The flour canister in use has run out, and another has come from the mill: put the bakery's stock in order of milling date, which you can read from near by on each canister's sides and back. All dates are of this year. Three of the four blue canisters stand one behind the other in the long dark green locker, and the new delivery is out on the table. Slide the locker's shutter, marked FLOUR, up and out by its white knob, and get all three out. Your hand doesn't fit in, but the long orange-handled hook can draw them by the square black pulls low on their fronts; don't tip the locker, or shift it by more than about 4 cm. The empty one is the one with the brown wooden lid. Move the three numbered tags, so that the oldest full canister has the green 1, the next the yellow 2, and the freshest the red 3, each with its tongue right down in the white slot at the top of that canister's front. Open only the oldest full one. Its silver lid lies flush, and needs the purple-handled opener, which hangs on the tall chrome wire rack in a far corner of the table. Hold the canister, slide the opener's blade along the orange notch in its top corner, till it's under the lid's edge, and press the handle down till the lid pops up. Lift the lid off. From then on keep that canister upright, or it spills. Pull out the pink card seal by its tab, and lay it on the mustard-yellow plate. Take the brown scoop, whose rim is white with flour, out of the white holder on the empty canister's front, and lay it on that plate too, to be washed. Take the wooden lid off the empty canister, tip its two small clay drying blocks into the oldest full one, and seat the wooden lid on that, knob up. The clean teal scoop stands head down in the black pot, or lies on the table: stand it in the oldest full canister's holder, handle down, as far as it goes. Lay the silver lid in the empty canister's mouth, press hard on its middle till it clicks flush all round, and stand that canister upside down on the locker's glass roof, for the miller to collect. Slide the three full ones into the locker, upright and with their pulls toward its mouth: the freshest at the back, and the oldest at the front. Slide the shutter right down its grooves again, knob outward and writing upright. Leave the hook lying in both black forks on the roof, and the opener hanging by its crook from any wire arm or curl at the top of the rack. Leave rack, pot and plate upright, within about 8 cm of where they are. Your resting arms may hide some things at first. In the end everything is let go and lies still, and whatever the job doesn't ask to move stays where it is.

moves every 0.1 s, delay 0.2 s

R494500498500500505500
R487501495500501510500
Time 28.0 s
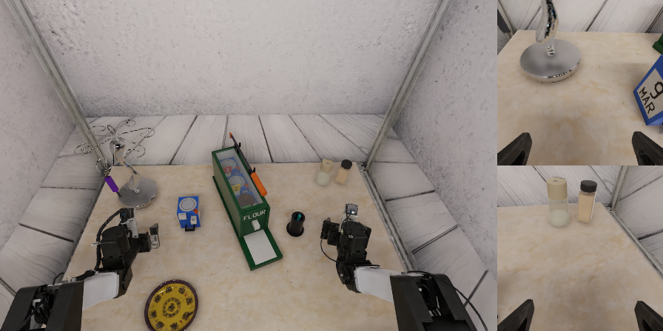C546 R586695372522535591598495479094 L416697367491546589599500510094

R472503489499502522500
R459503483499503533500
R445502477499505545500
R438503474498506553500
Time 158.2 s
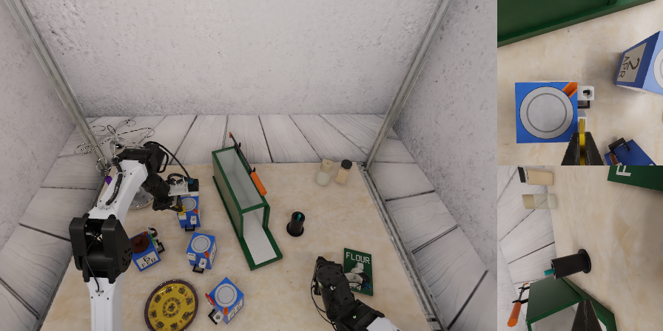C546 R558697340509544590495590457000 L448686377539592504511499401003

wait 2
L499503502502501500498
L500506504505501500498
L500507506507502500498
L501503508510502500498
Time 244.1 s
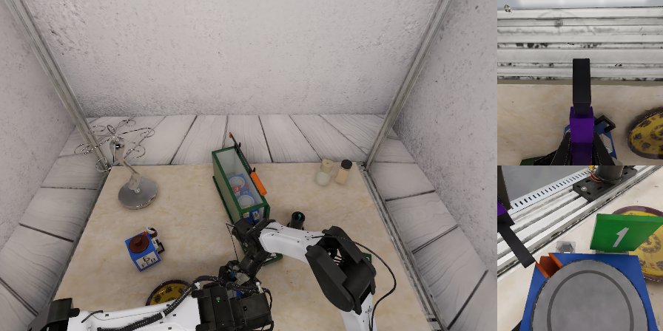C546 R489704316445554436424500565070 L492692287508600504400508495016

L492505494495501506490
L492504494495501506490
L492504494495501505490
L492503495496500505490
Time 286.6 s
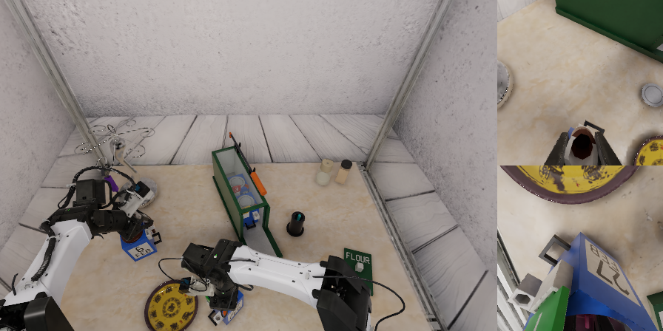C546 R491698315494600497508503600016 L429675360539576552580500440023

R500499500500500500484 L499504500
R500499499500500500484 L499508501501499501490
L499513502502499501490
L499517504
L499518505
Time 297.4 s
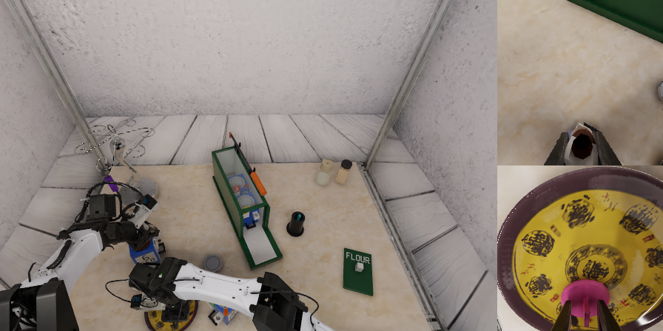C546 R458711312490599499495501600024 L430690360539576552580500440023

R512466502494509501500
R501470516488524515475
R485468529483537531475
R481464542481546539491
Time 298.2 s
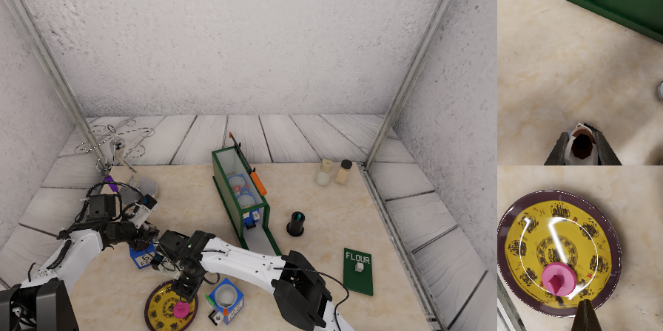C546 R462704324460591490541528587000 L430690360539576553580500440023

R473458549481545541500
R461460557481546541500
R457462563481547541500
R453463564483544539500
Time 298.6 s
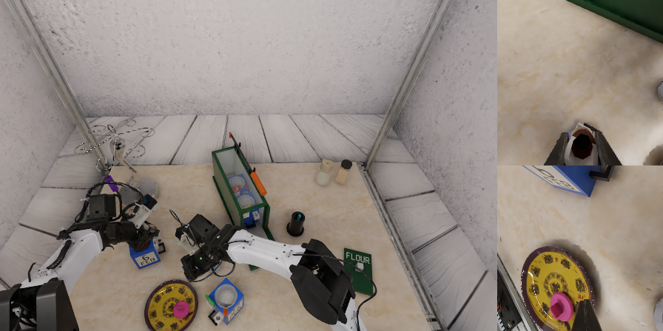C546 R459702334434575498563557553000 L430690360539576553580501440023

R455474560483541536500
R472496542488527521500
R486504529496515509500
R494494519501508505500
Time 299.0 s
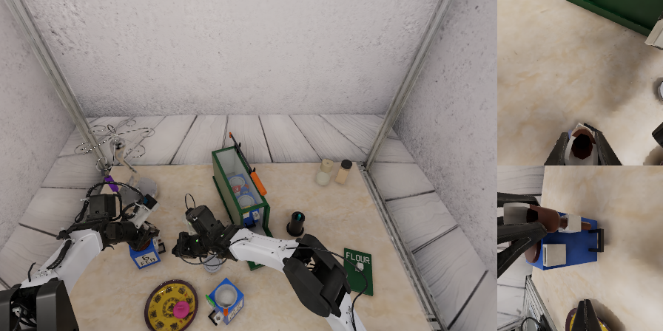C546 R447701347419557515559579516000 L430690360539576553580501440023

R496485516504505505500
R497484514503504506500
R497485512503503506500
R497485512503503506500
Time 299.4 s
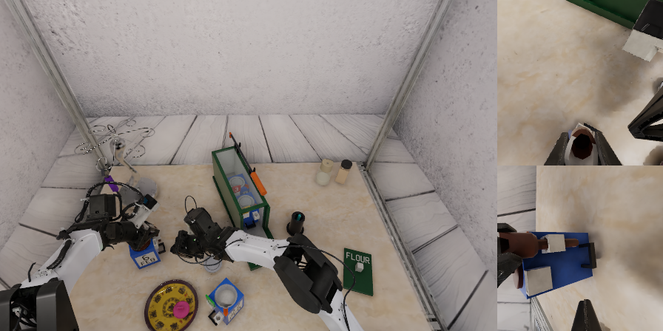C546 R446703349420558517560579513000 L430690360539576553580501440023

R497485512503503505500
R498486511503502505500
R498489508503502504500
R499492505502501503500
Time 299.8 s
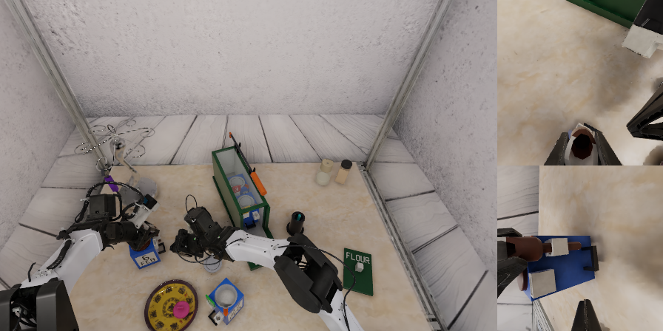C546 R445702350419556519558580512000 L430690360539576553580501440023

R499495501
R500498499
R500499498
R501499498
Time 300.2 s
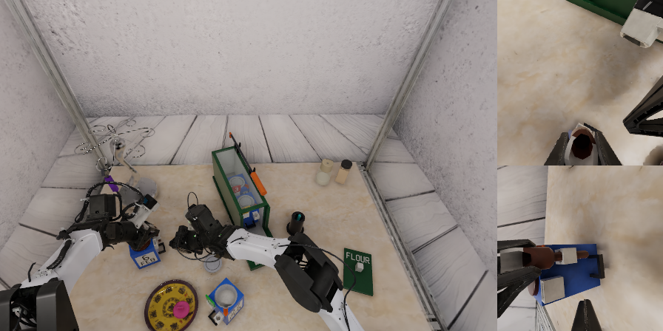C546 R445700352418553521556582513000 L430690360539576553580501440023

hold
R501499498
R501499498
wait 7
R500498499
R500498500
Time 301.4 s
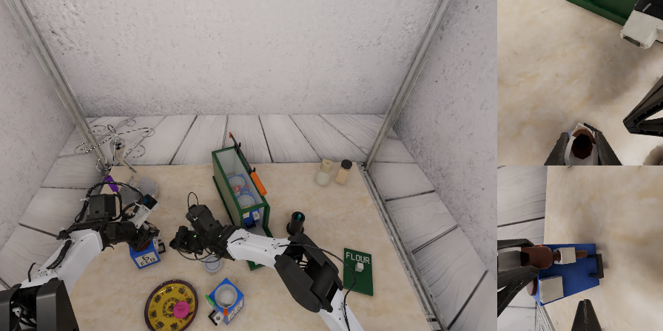C546 R445701352418553520556582513000 L430690360539576553580501440023

hold
hold
hold
R496504501
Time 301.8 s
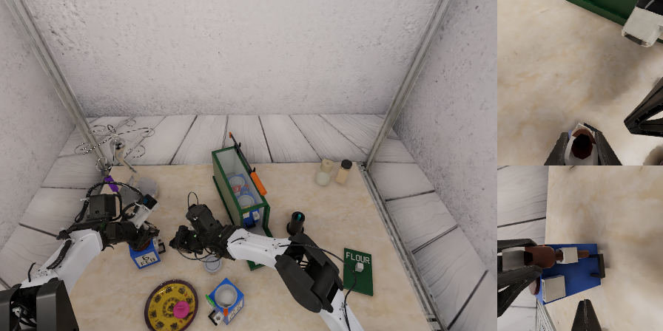C546 R445700352418553520556582513000 L430690360539576553580501440023

R492506502
R484513505
R478520509500501499500
R474530509
R476542505497501496500
R484544500496501496500
R489538500497500497500
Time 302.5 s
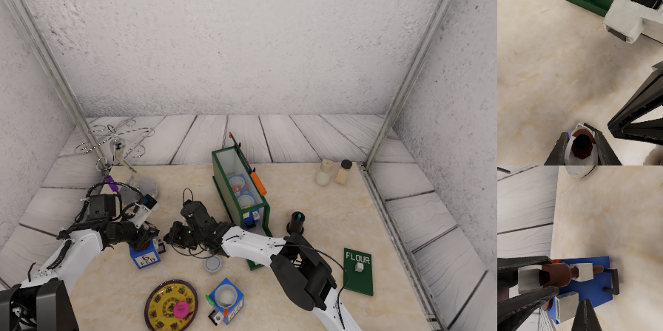C546 R438700355417551522554583515000 L430690360539576553580501440023

R494531501
R494527502
R494525502
R494525502
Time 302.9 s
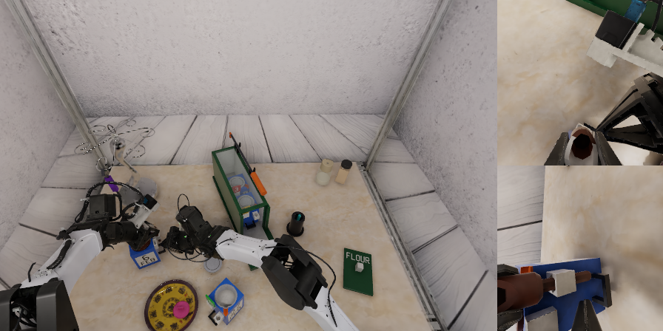C546 R437706354418553521556582513000 L430690360539576553580501440023

R494523502
R495522501
R495520501
R495520501
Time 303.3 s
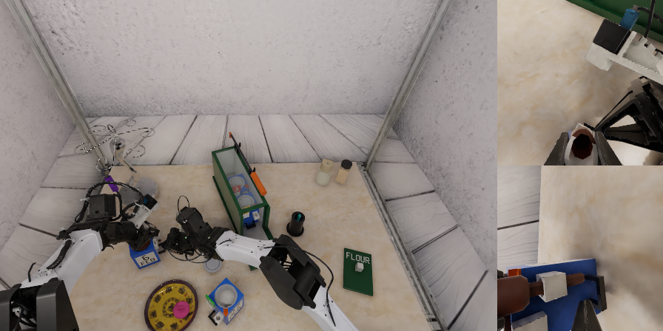C546 R436708355418553521556582513000 L430690360539576553580501440023

R496521500
R496521500
R496521500
R497519500
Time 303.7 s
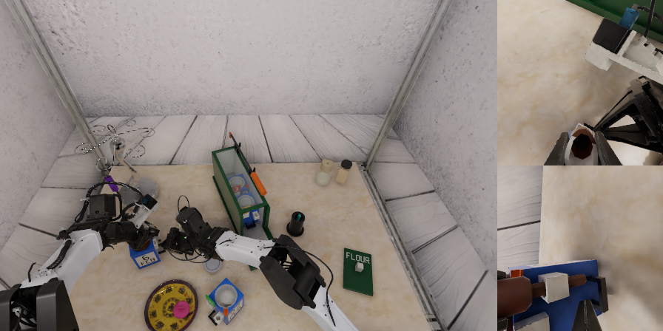C546 R436708355417552521555582514000 L430690360539576553580501440023

R497511500
R498504499
R500504499
R501503500
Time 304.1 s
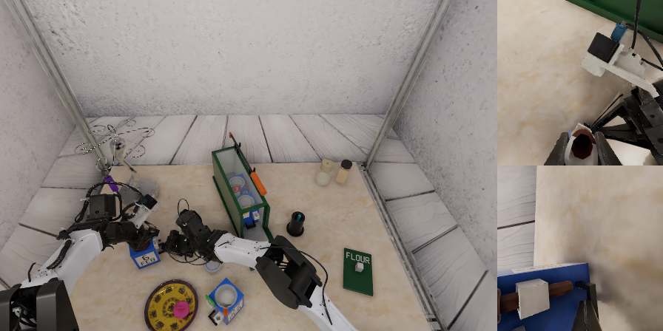C546 R435712355417553521556582513000 L430690360539576553580501440023

R502503500
R502502500
R502502500
R502502500
R502502500
R502502500
R502502500
R501502500
R502502500
R501502500
R501502500
R501502500
R501502500
R501502500
R501502499
R501502500 L500499499
R501502500 L500497499
R501502500 L500495499
R501502499 L501493498
R501502499 L501490498
R501502499 L500488498499500500490
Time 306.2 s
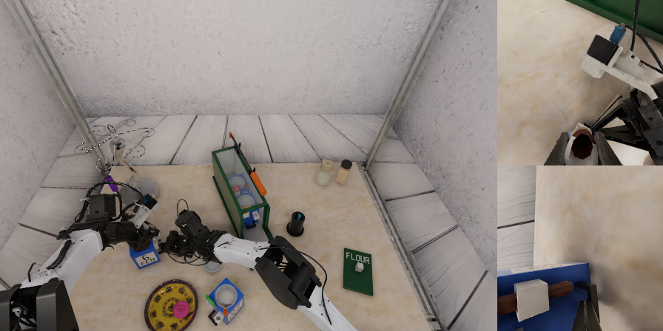C546 R435712355418553521556582513000 L430690360539576553580500440023

R501502499 L500490498
L500490498
L500490498
R501502500 L500489498
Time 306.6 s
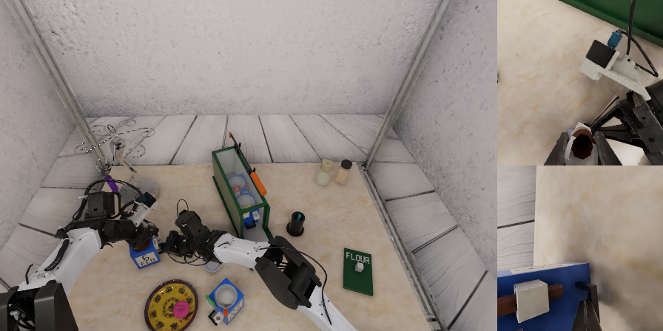C546 R435712354418553521556582513000 L430688360539576552580500440023

R501502500 L500487500
R501502500 L500484501
R502502501 L500483501
R502503501 L500481502
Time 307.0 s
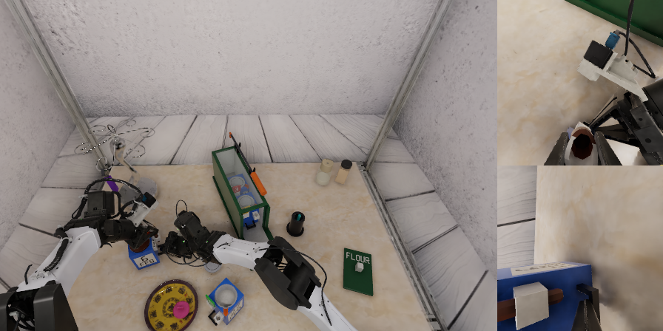C546 R434712354417552520555582514000 L430687359539577550580498440023

R503503501 L500480503
R503504501 L500479503503500500490
R504505501 L500477503504500500490
R505506502499501497500 L501475504505500500490
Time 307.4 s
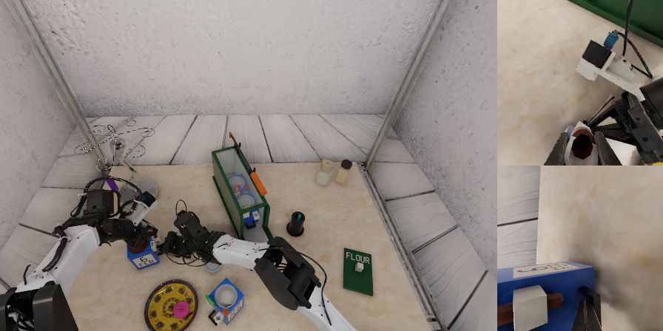C546 R433711353416551520554583515000 L430686359539578549580497440023

R506505503499502497500 L501474506506500499490
R506505504500502497500 L502472505506500499490
R506506504499502497500 L502470504505501499490
R507507504499502497500 L500500500500500500490
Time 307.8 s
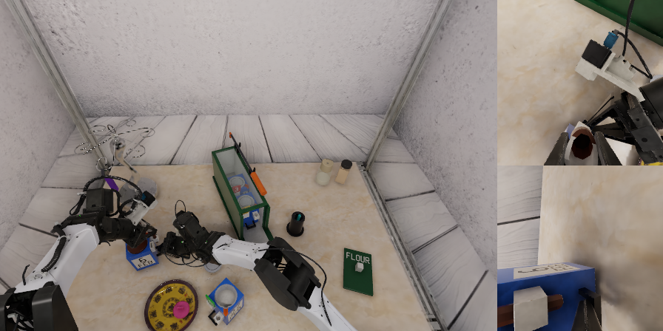C546 R433711353416550519553583515000 L429686358538579548581497441023

R508509504499502496500 L500500500
R509510504499503496500
R508509504499503496500
R508509505499503497500
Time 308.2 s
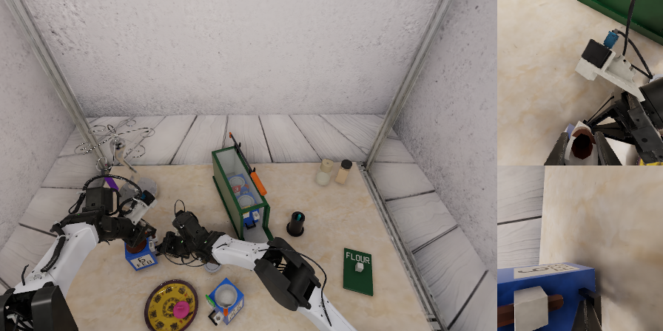C546 R432710353416550519553583515000 L429685358537580547581497441023

R508508505499503497500 L502499501
R510506504499502497500 L501499501
R511502504500502497500 L501498501
R514497503500502497500 L501498501
R516492503500502497500 L501497502
R519487502 L499496503
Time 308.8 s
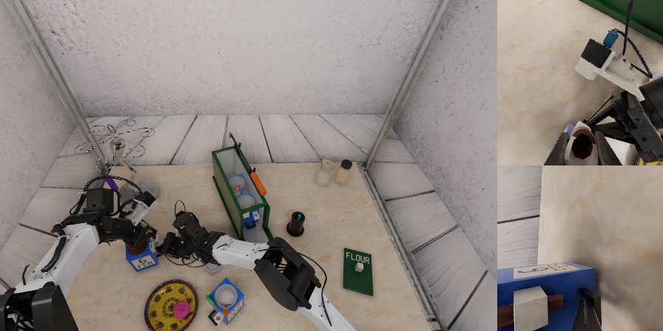C546 R434711352416551519554583515000 L430686357538580546580496441023

R520483501 L497497503503500500490
R522478500 L494497503505500500490
R523475499501500500500 L493496504508501499490
R519475498 L493495503510501497490
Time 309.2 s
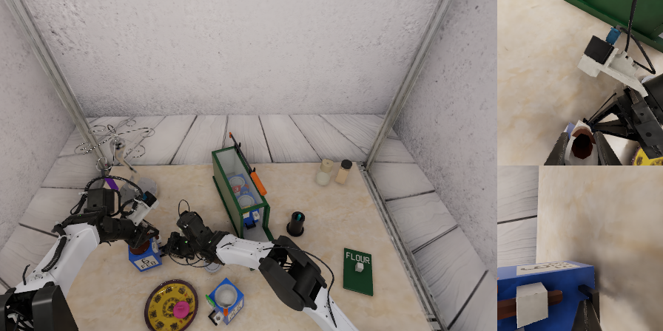C546 R439709352418554520557581513000 L431685357542579546579493439023

R508466497504498505500 L497495501510503495490
R490449498508496511500 L503498498508505493490
R482442499509495513500 L505500497507506492490
R478443500509494514500 L505500496507505493490
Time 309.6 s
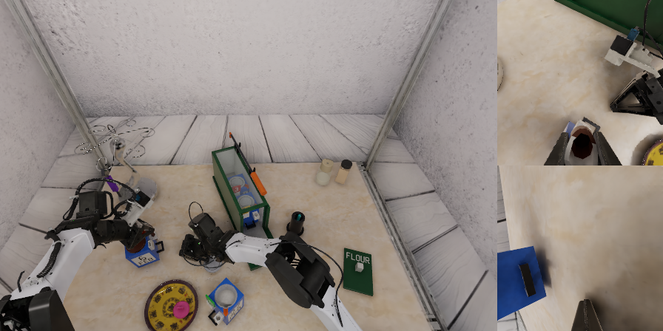C546 R451717352427565520567574504000 L428684358541574553580498440023

R477445499509494514500 L505503494505505494490
R477445499509494514500 L504506493501503496490
R476444500509494515500 L504509494498502497490
R479447502509495514500 L505509494497502498490
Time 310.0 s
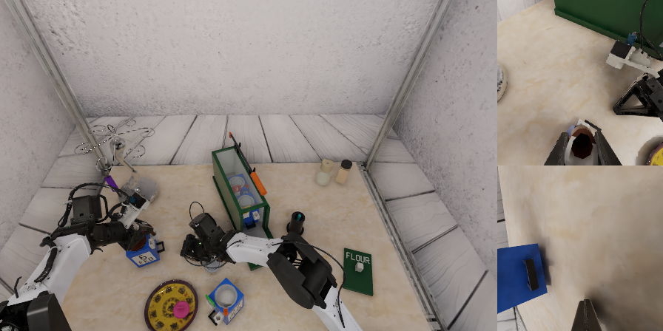C546 R451716352427565520567574504000 L427683358545568558579500439023

R480457502508495512500 L505509494497502498490
R484472501506496509500 L505509494497502498490
R489487499503497505500 L505509494497502498490
R495499498 L505509494497502498490
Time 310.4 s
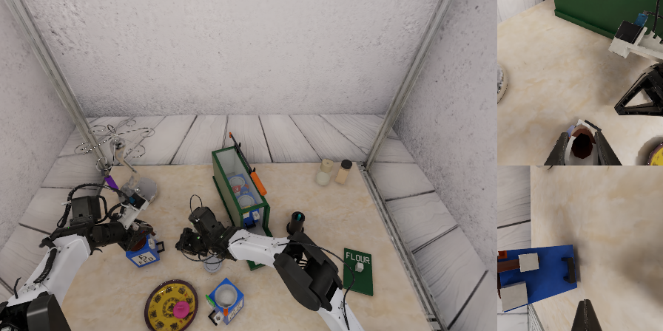C546 R447703353420555522559580512000 L427683358545568558579500439023

R499503499 L504509495497502498490
R501504501 L504509495497502498490
R501504501 L503508495497501498490
R501504501 L503508495497501498490
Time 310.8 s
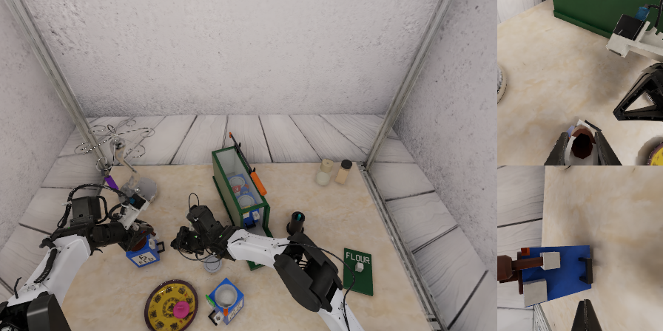C546 R445702353418554521557581513000 L427683358546568558578500438023

R501504501 L502508495496500499490
R501504501 L501507496496499499490
R501504501 L500507496496499499490
R501503501 L500507496496499499490
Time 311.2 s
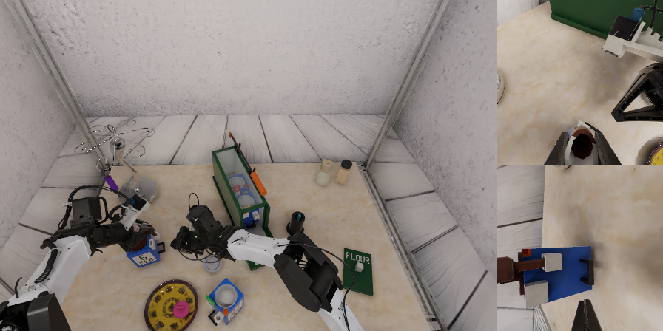C546 R445702353418554521557581513000 L428683358547567558577500437023

R501503501 L500507496496499499490
R501503501 L500507496496499500490
R501504501 L500506497496499500490
R501504501 L500506497496499500490
R501504501 L499506497496499500490
R501504500 L499506497496499500490
R501504500 L499506497496499500490
R501504500 L499506497496499500490
R501504500 L499506497496499500490
R501504500 L499505497496499500490
R501504500 L499505497496499500490
R501504500 L499505497496499500490
R500503499 L499503496496499500490
R500503499 L499501495496499500490
R500501500 L498498494496499500490
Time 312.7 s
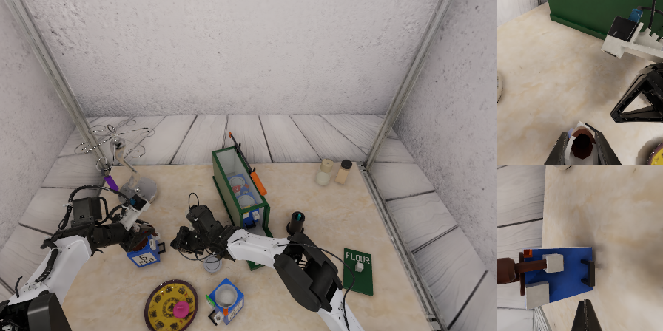C546 R445702353418554521557581513000 L428683358548566558577499436023

L498496494495499500490
L498493494495499500490
L497490495496499501490
L496487497498498501490
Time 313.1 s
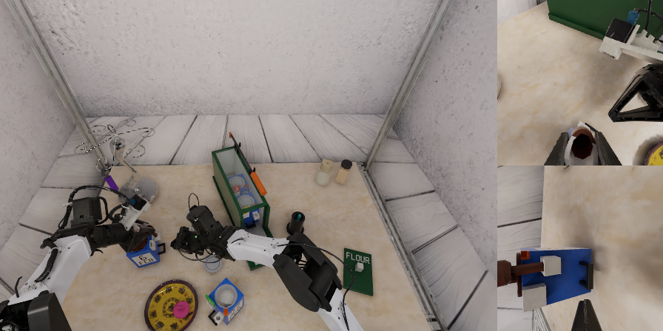C546 R445703353418554521557581513000 L429683357549567556577497436023

L495485499
L494482502501498502490
L494479503503498503490
L493475504503498503490
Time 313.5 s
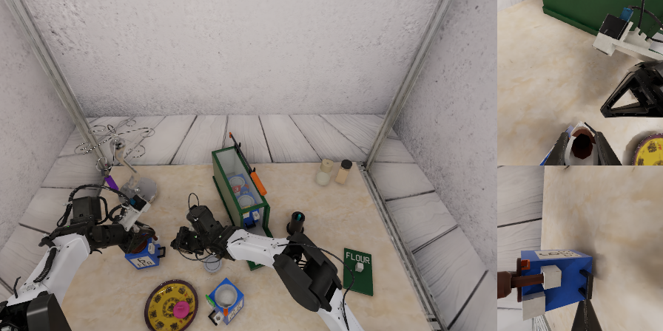C546 R445702353418554521557581513000 L430683355550569552577492436023

L493471505504498503490
L492468509507498504490
L491465515511499505490
L491468516512499505490
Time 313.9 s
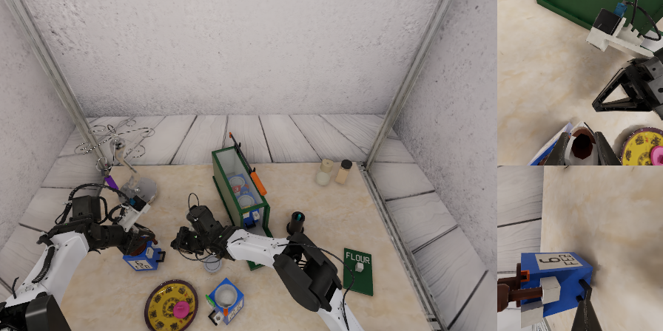C546 R445702353418554521557581513000 L430682352551572547577487437023

L491470517512499505490
L491473516512498505490
L491474516512498505490
L491474516512499505490
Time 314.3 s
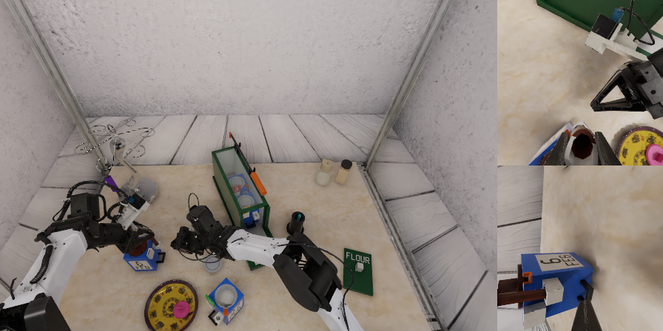C546 R445702353418554521557581513000 L430680352551572547577487437023

L491474516512499505490
L492476514511499505490
L494483510509499503490
L496490506506499502490
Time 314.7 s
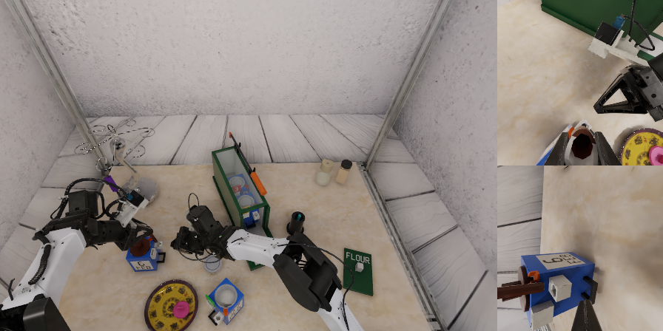C546 R445702353418554521557581513000 L429676355549570551577491437023

L498496503503500501490
hold
hold
hold
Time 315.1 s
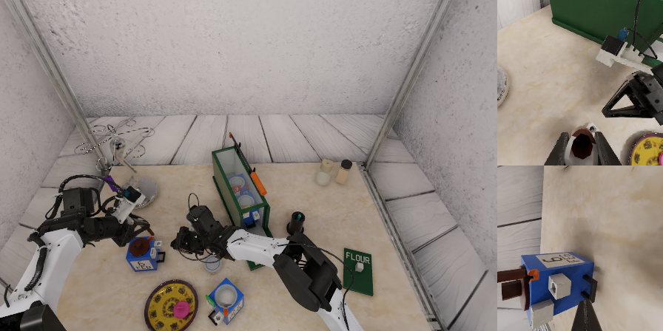C546 R445702353418554521557581513000 L427674356547569555578497438023

R501498498504498499540 L502495499
R501496497508496497540 L502490498
R503491494517491493531 L503479495497501499490
R504486491526487489506 L504472491495501498490
R505476486536482486500 L495475479488494499490
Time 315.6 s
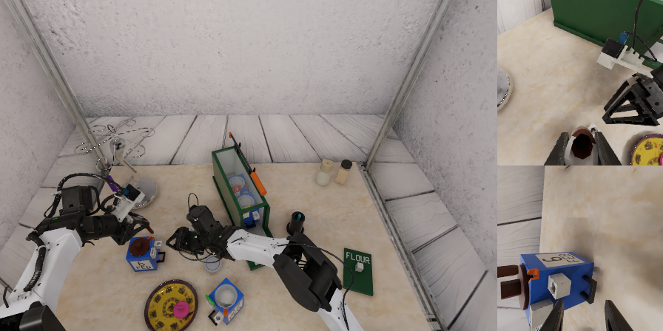C546 R446703353419555521558579519041 L427670357547568556578498438023

R505465482543478484500 L485486468481487500490
R500455482547476483500 L468502448469475502490
R495451485549475483500 L455511434460465503490
R486457488545477483500 L452517429457458504490
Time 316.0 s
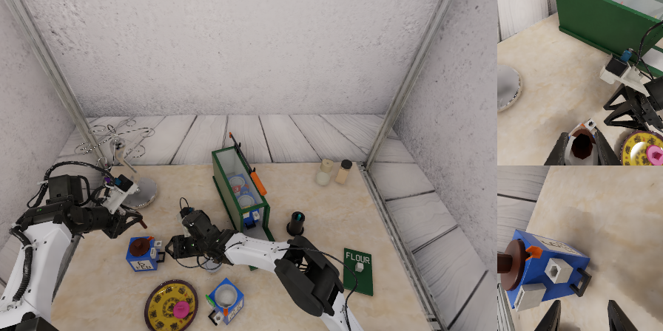C546 R446700349422557525560558555044 L423661352540573555584495446023

R479460490541480484500 L455521429457456505490
R476462493538482485500 L464525436459455505490
R477472495535483484500 L469527442461454506490
R481487494522489489500 L475528446463454506490
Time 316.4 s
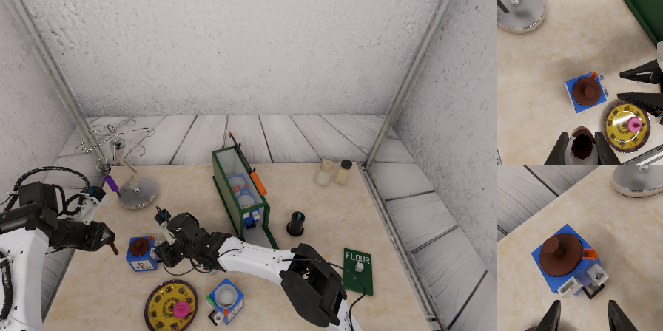C546 R439686346421553531549522584044 L409664335517591537598486487023

R484497494510494495500 L477529447464454506490
R493504496503498497500 L482528450466458505490
R497502497 L486529452467462504490
R499500498 L493526468476476500490
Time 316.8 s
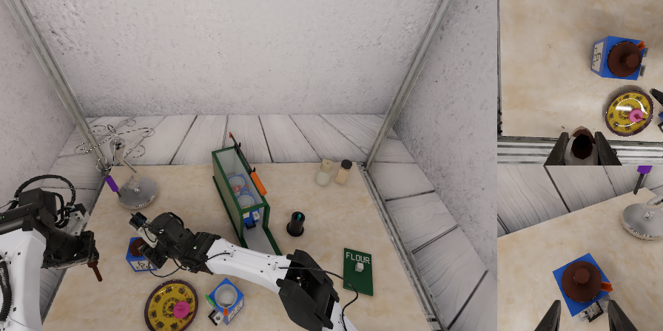C546 R432681344421551533541504591044 L402669323502599514595494531023

R499498498 L498522481485488497490
R499498498 L501515487490495497490
R499499497 L503512489492498497490
R499499497 L503511490492498497490
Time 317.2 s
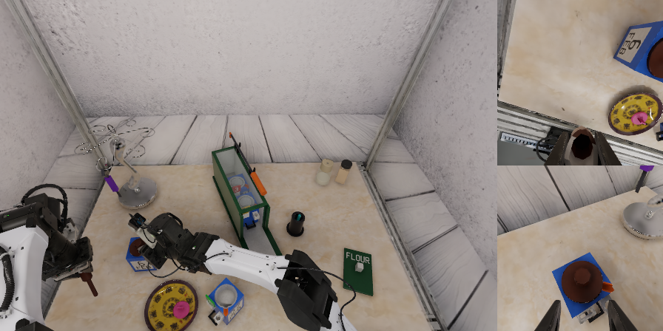C546 R432681345421552534541504591044 L400673319500600502588499547023

R499499498 L503511490492498497490
L504511490492498497490
L504511490492498497490
L503509490493498498490
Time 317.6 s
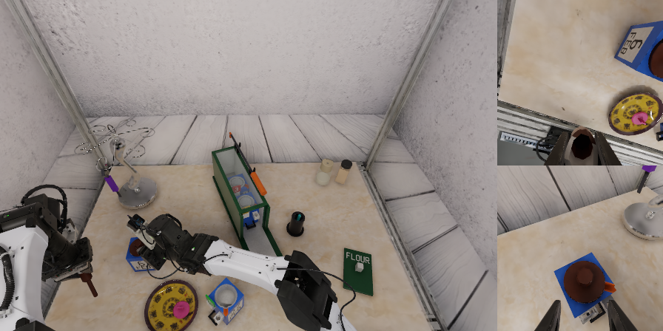C546 R432681344421552534541503591044 L400673319501600501588499547023

L502505492495499499490
L501502494497499500490
L501501496
L500500498
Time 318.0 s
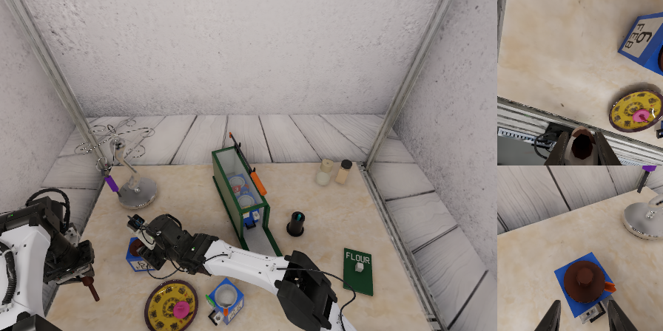C546 R432681344422552534541503591044 L401676317503600496587499549023

L500500499
hold
hold
hold
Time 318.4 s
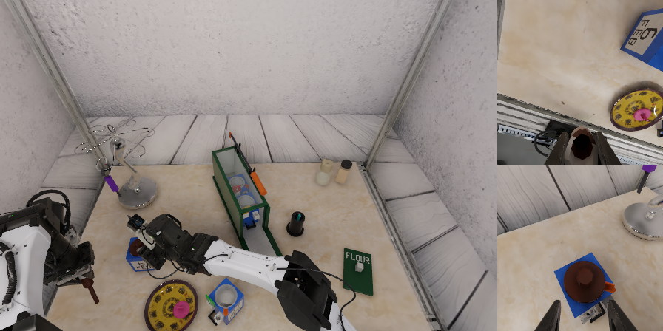C546 R432681344421552534541503591044 L401676316503600495587500549023

R498503502
R494506504
R489514507
R486522510
R486527510
R488525509
R490519506
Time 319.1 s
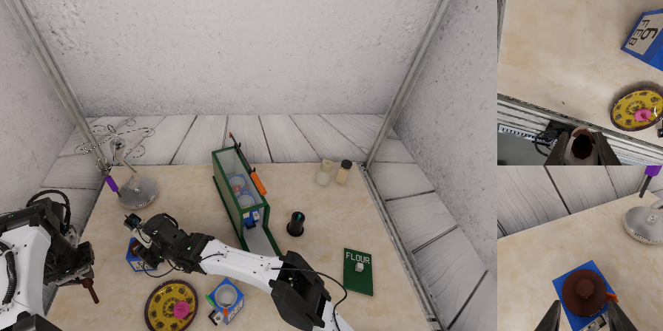C546 R427684346421551534541503591044 L401676316503600495587500549023

R491514505
R491510505
R492509506
R496509504
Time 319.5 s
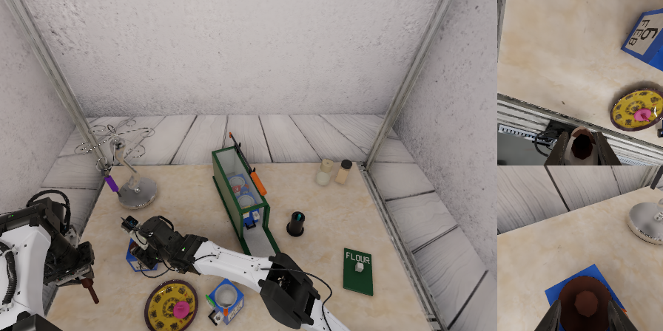C546 R424688348421551534541503591044 L401676316503600495587500549023

R499510501
R501509500
R501509500
R501508500
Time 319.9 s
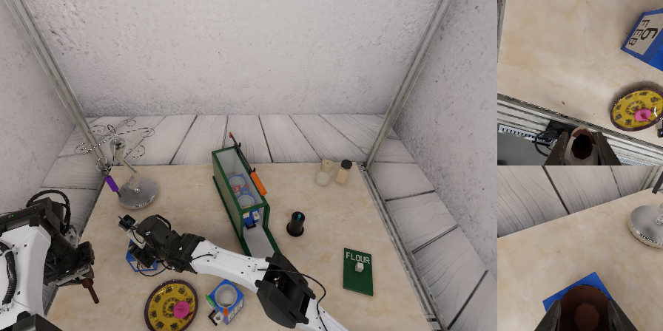C546 R422689348421551534541503591044 L401676316503600495587500549023

R501508500
R500508500
R500507500
R500505499
hold
